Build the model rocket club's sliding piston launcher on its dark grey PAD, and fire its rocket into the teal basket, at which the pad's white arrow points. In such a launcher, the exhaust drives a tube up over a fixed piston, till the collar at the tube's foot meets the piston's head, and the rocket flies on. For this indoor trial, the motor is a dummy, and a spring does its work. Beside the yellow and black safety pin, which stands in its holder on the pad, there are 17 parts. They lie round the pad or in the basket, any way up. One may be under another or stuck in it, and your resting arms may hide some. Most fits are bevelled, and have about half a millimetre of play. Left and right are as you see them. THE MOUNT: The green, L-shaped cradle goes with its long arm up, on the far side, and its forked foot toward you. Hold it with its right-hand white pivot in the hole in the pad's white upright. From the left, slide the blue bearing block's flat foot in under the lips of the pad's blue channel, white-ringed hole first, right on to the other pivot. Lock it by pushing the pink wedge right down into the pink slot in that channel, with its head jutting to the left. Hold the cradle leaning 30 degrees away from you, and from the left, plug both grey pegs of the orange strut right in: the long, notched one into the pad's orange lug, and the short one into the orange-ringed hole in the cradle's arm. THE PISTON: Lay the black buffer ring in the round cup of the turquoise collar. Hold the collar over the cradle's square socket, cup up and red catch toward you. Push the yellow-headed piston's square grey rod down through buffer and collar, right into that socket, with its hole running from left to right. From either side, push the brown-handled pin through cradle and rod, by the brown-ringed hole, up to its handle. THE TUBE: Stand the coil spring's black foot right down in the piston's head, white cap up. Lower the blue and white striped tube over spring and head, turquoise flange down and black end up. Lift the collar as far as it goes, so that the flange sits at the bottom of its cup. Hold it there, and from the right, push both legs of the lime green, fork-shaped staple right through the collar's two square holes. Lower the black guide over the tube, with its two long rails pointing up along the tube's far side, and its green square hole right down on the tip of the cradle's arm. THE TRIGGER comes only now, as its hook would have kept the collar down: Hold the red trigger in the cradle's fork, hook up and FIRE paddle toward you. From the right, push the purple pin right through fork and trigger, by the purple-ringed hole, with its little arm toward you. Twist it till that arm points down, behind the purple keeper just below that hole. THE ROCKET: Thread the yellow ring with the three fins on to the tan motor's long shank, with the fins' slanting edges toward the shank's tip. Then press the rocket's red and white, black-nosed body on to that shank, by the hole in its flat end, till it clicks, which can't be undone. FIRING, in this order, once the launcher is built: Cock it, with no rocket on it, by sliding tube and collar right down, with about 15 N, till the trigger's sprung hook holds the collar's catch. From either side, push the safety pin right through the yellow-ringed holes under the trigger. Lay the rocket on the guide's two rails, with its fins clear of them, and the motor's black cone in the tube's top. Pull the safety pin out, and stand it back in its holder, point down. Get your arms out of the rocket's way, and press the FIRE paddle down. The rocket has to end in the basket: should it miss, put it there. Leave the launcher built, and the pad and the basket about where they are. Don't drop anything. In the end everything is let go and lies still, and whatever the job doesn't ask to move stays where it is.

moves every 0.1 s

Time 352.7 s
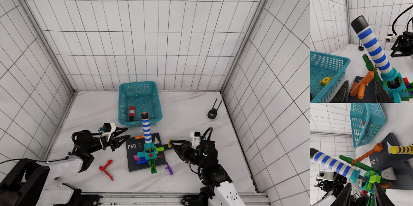C550 R521681338427533560531594486035 L469672350591503542542499409038

R489517487477497517500
R490513489480498515500
R491508491483498513500
R494503494489499510500
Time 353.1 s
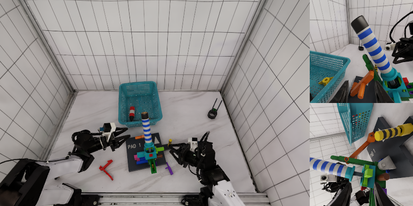C550 R519687336423535553519592466035 L469672350591503542542499409038

R494501494491498508500
R494502493492498508500
R494505492491498507500
R494506492491498507500
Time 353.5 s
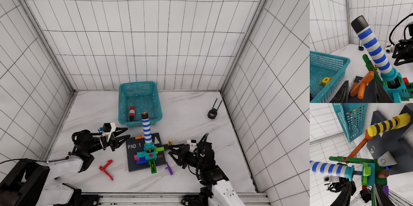C550 R518688335421535551513590458035 L469672350591503542542499409038

R494506492490498507500
R495503494493498506500
R496501495496498504500
R496498496499498503500
